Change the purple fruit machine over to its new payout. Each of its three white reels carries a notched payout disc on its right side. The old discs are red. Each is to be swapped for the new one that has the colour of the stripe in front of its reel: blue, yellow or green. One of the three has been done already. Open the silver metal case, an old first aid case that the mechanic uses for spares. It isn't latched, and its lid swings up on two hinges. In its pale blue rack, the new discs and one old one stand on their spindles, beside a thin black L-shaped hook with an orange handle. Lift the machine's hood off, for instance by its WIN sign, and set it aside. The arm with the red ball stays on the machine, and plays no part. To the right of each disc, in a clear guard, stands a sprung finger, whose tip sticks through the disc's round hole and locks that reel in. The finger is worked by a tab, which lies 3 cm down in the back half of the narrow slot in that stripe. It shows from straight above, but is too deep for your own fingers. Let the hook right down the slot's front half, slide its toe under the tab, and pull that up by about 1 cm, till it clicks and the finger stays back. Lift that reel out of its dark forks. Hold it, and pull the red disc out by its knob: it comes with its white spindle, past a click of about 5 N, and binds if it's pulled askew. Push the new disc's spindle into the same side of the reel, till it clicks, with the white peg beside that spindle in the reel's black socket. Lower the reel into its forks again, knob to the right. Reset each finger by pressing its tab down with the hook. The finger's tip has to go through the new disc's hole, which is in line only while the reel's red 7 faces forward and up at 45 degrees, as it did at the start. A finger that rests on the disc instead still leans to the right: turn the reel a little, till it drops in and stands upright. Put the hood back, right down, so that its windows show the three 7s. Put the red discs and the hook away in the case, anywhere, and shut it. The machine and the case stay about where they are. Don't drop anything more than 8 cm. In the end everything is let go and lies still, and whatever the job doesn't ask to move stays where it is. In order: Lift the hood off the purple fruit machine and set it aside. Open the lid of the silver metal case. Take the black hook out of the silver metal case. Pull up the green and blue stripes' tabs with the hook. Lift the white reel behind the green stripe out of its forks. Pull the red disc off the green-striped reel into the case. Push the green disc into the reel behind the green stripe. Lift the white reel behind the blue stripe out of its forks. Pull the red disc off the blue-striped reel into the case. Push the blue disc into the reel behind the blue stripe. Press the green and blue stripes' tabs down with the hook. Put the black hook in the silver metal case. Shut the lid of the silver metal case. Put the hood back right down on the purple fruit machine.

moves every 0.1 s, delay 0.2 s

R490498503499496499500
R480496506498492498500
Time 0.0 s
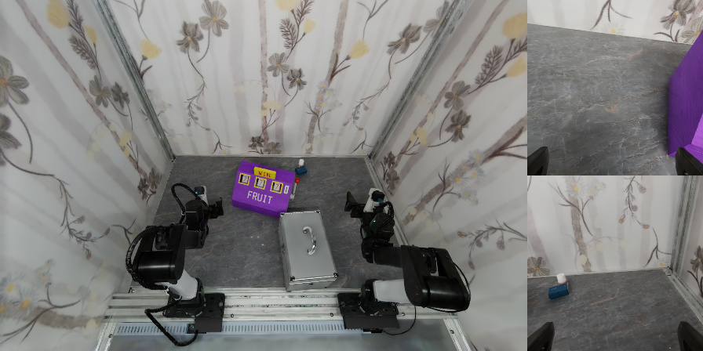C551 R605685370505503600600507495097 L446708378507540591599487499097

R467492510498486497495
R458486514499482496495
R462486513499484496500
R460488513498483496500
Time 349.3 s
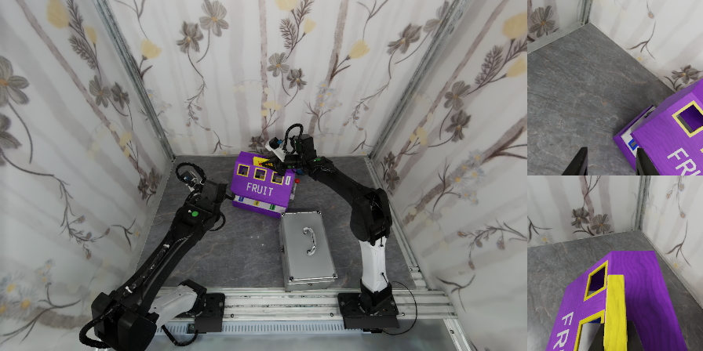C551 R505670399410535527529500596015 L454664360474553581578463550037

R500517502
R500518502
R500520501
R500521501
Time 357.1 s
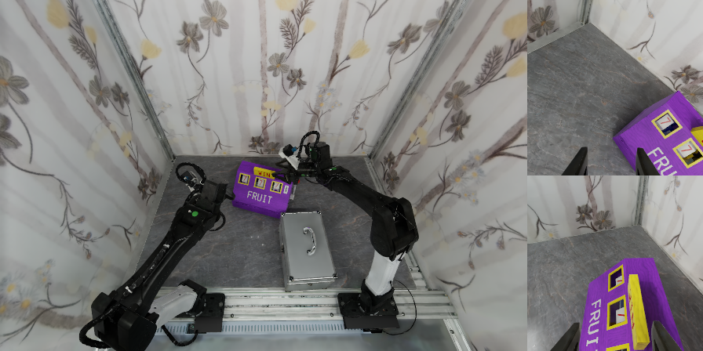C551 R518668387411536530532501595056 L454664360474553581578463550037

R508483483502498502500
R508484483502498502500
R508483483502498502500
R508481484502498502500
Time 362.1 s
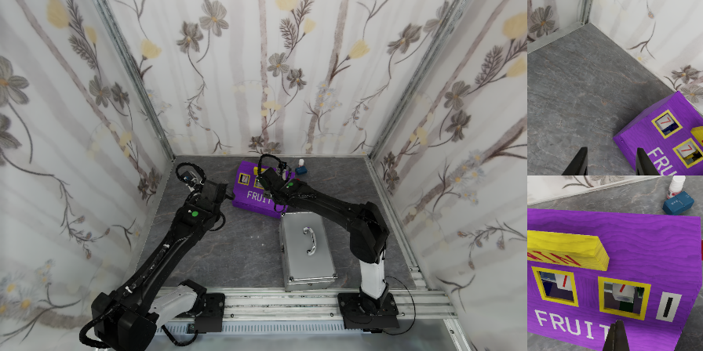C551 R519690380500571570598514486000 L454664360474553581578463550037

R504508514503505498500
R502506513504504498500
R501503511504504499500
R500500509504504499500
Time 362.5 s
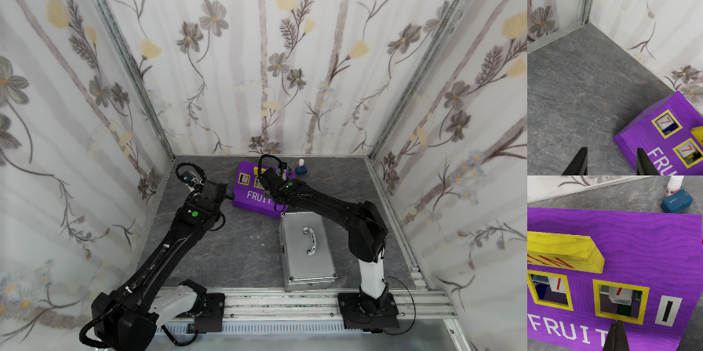C551 R520692382501572569598513485000 L454664360474553581578463550037

R501501508504504499500
R501501508504503498500
R501501508504503498500
R501502507503503498500
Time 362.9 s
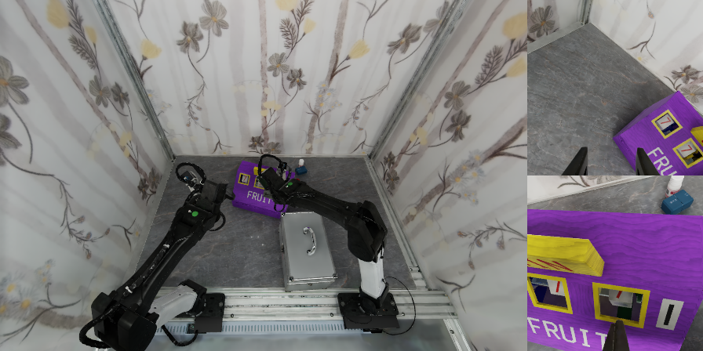C551 R519692382501571570598513485000 L454664360474553581578463550037

R501500505502502499500
R500497503
R500496502
R499496501
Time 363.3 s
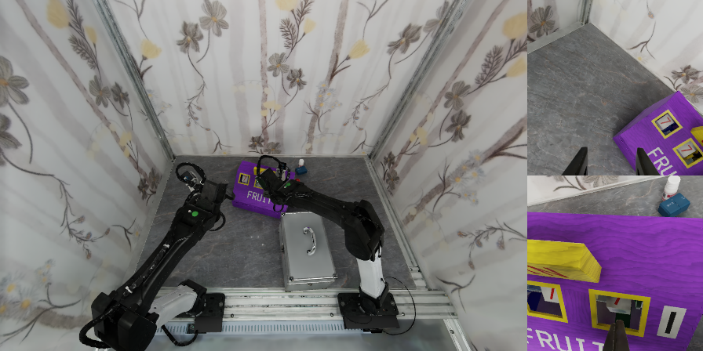C551 R520693384504570571598511483000 L454664360474553581578463550037

R500498500
hold
hold
hold
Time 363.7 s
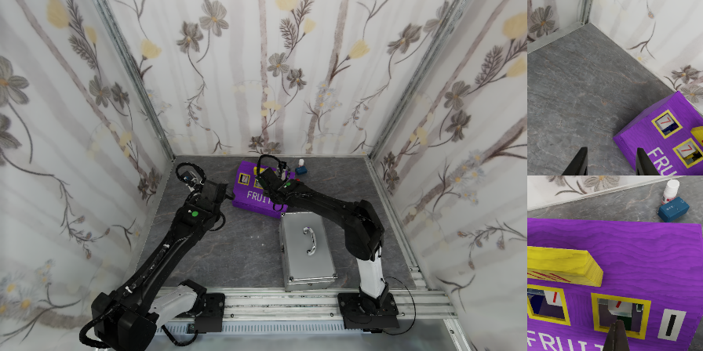C551 R520692384504569572598512483000 L454664360474553581578463550037

R501502502
R502504504499501500500
R502504504
R501506505
R501509505498501499500
R500510505
R500511506498501499500
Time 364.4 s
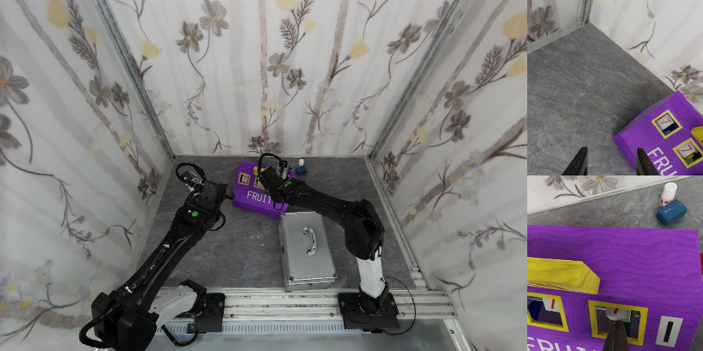C551 R521692386505569572598513482000 L454664360474553581578463550037

R502511505
R502510504
R501509503498501499500
R500509504
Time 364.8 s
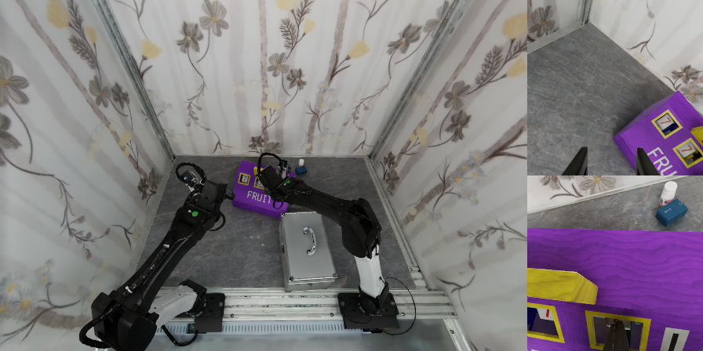C551 R521694388506569572597512481000 L454664360474553581578463550037

R501509504
R502509505
R502508505499502499500
R502509506
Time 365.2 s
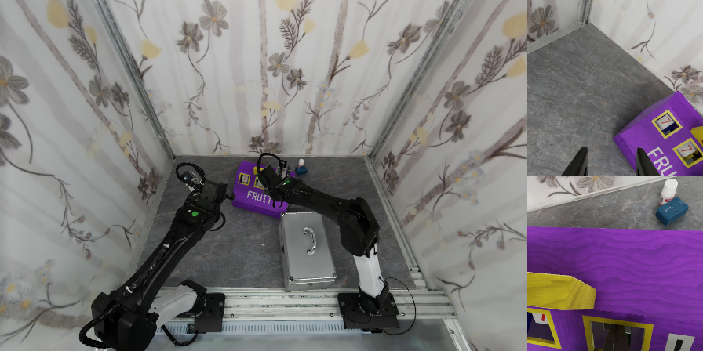C551 R521695388506570571597511480000 L454664360474553581578463550037

R503508505
R504506504
R503504503
R503504503
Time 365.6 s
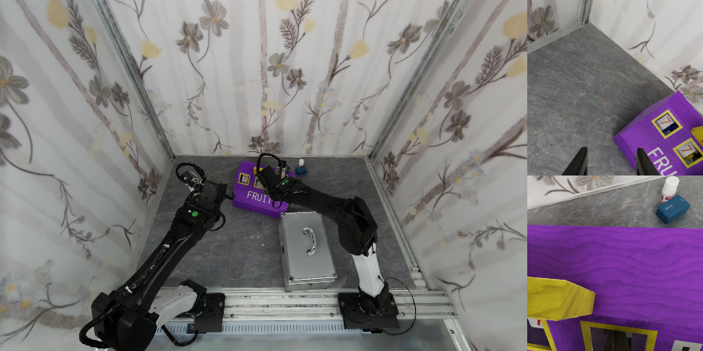C551 R521697389507570571597511480000 L454664360474553581578463550037

R503503503
R503503503
R503503503
R503503503
R502501502
R502501502
R500500500
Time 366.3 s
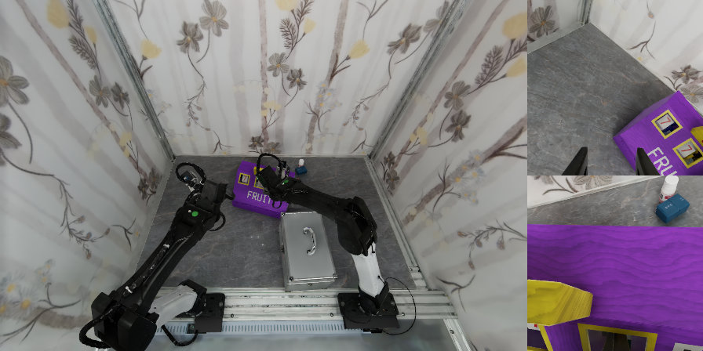C551 R521697389507571571597511479000 L454664360474553581578463550037

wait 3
R500501499
R500502499500499499500
R500503498
R500504498
R499505497
R499506497499499499500
R499506497
R499506497
R499506497
R499506497
R499506497
R499506497
R499505497
R500506497
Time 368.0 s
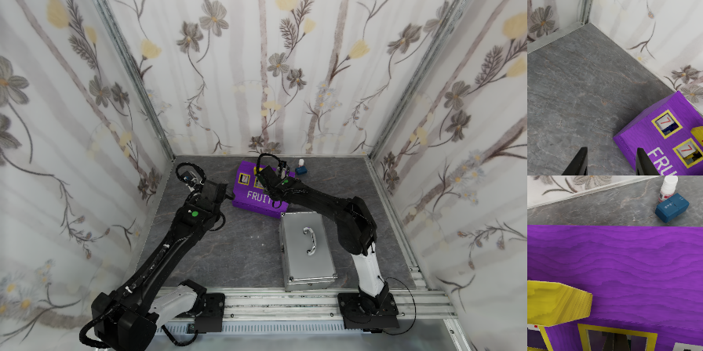C551 R521697389508570571597511479000 L454664360474553581578463550037

R500505497
R500505498
R500504498
R500504498
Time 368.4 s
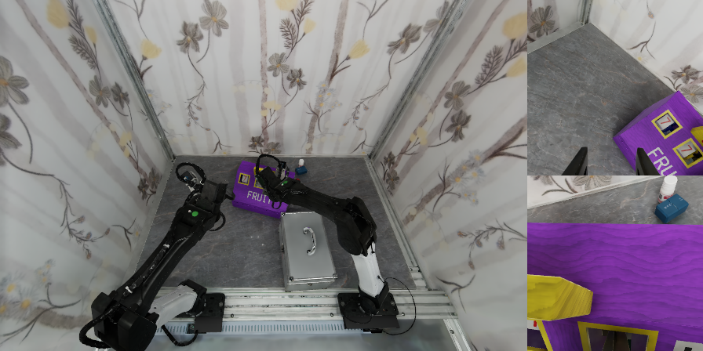C551 R521698389508570571597510479000 L454664360474553581578463550037

R500504498
R500504498
R500505497
R500506496
R499507496497498499500
R499506496497499499500
R500505497
R500505497
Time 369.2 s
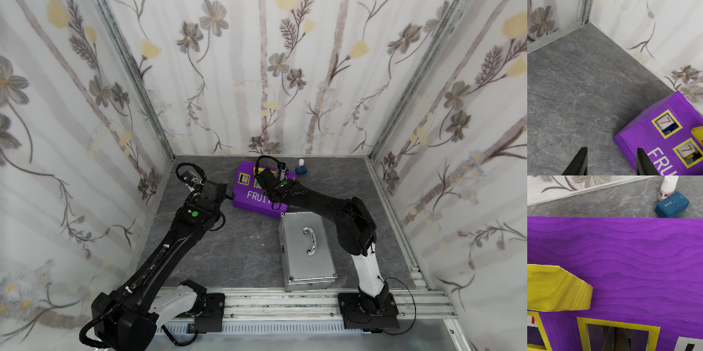C551 R520698388508570571597510479000 L454664360474553581578463550037

R500504497
R500505497
R500504497
R500504497
R500504498
R500504498
R500504498
R500501497499499500500
R500498496
R500495494500499500500
R500491492501499501500
R499484486502497502500
R499477481502496503500
R503467477502496504507
R507460476503497504507
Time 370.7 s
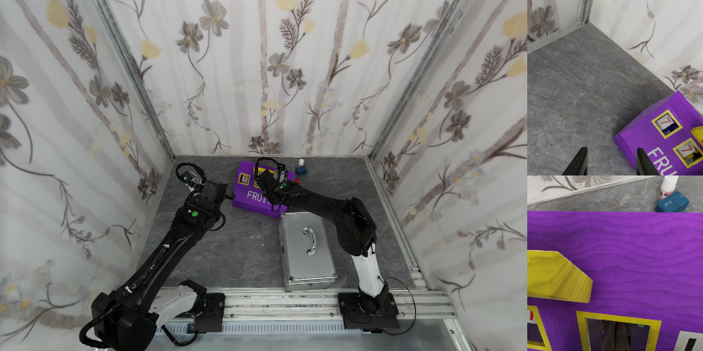C551 R521699387508569572597510479000 L454664360474553581578463550037

R520450476505499506516
R533441479507502508513
R547436481508505509521
R553434485510507510515
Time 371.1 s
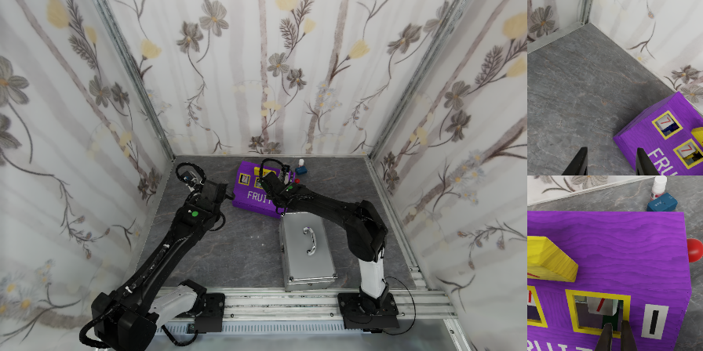C551 R526693380507568573597511480015 L454664360474553581578463550037

R556438486510508510521
R555443485509508509514
R543452487508506508514
R534460488506504506507
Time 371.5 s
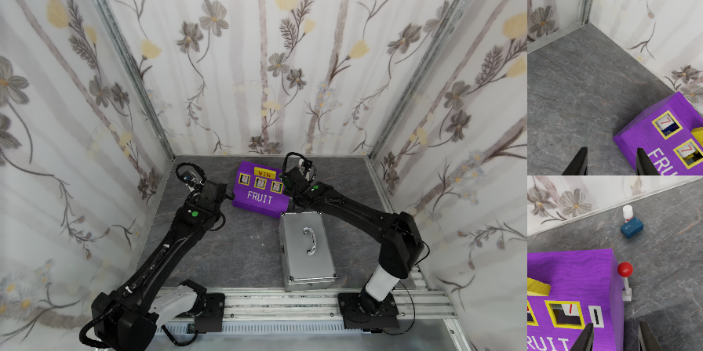C551 R544677377509563577594521473042 L454664360474553581578463550037

R519473489504502504500
R509483490502500502500
R504488491
R503488491
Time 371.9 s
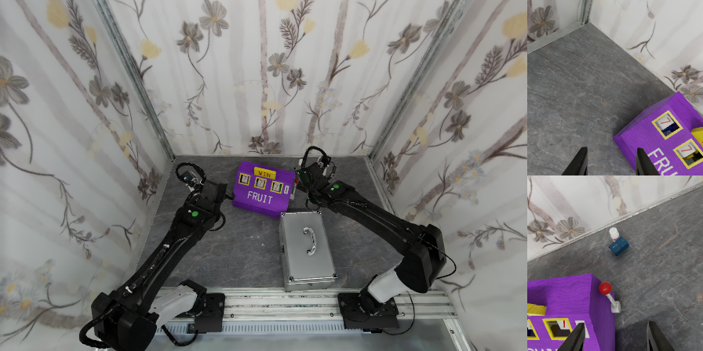C551 R551670377510559580592526469049 L454664360474553581578463550037

R503487491
R502486492502499502500
R502487493502499502500
R501489495
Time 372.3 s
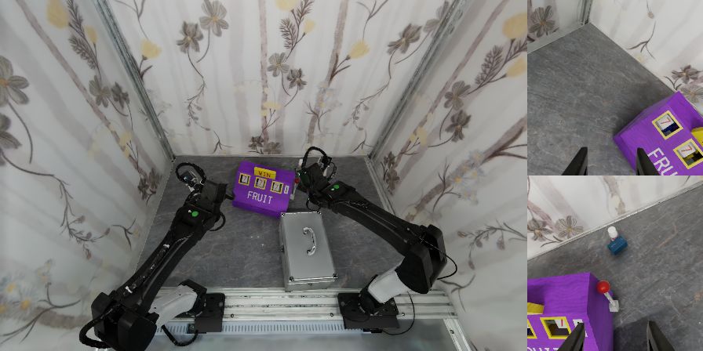C551 R552670376510560580592525469049 L454664360474553581578463550037

R500495498
R499500499
hold
hold
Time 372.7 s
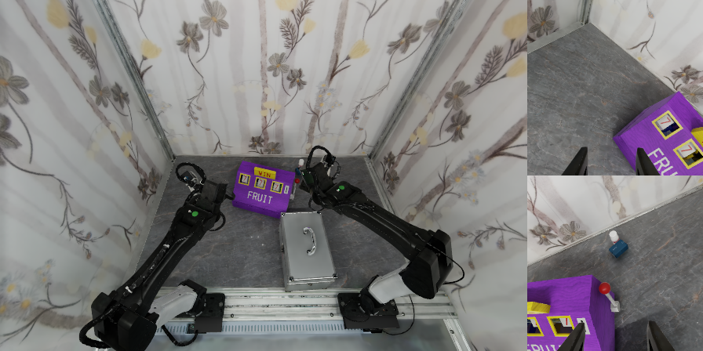C551 R553667374510558581591527470049 L454664360474553581578463550037

hold
hold
hold
hold
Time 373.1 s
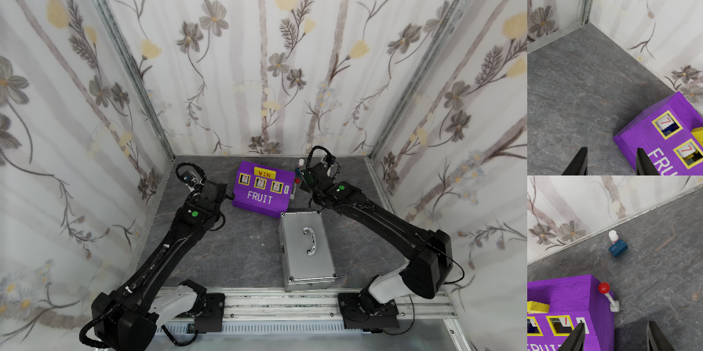C551 R553667374510558581591527470049 L454664360474553581578463550037

hold
hold
hold
hold
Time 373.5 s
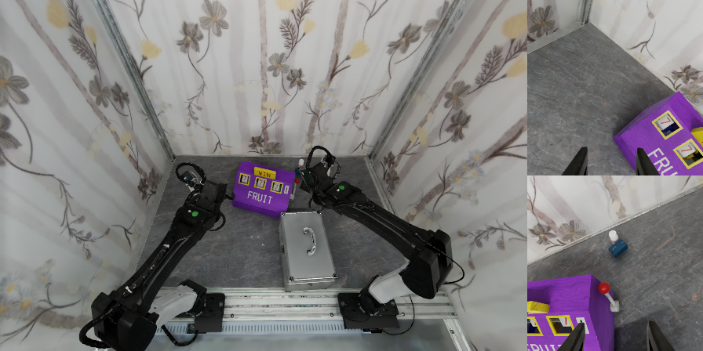C551 R553667374510558581591527470049 L454664360474553581578463550037

hold
hold
hold
hold
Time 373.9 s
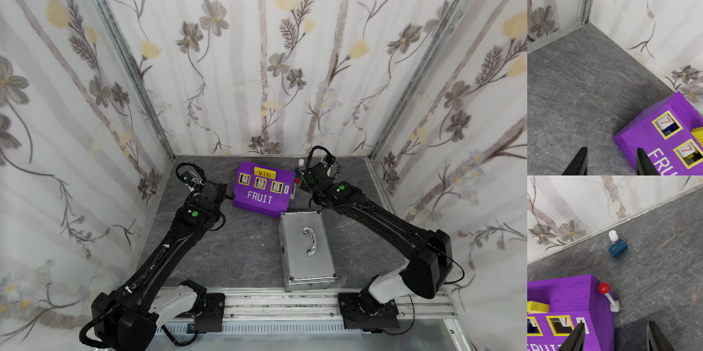C551 R553667374510558581591527470049 L454664360474553581578463550037

done
